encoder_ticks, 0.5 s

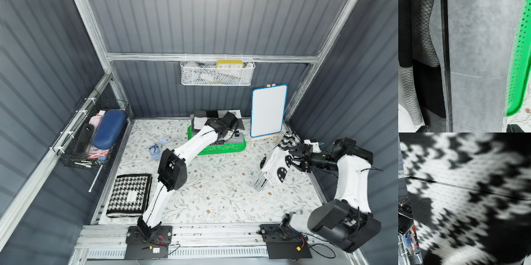R joints -36 72 72 -83 -59 9, 248 -304 271, 55 67 -50, -33 -37 -87, 50. L joints -44 128 128 -63 -27 48, 436 -5 175, 59 5 -81, -80 -7 -59, 55. Camera -131 90 864, 65 -1 -76, -1 -100 1
1634,2870,2872,1100,1374,2146,50,1547,3506,3502,1326,1740,2597,55

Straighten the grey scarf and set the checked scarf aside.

1634,2870,2872,1100,1374,2146,39,1547,3489,3471,1314,1755,2602,56
